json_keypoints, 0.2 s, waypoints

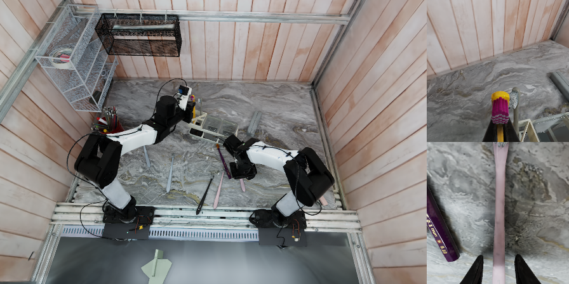R 175 -153 19, 0 0 -100, 20 -98 0, 35. L 438 66 180, 80 -49 -34, -51 -86 4, 8. Camera -198 -47 961, 50 2 -87, 3 -100 0
{"right": {"points": [175.4, -153.1, 138.6, 169.9, -126.0, 18.7, 180.8, -179.6, 18.5]}, "left": {"points": [341.8, 124.1, 221.1, 431.2, 53.8, 180.3, 445.1, 77.5, 179.2]}}

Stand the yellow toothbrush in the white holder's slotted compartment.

{"right": {"points": [175.4, -153.3, 134.4, 169.7, -126.0, 14.5, 180.7, -179.9, 14.4]}, "left": {"points": [344.3, 125.4, 204.7, 435.8, 58.1, 164.7, 445.9, 75.3, 163.8]}}
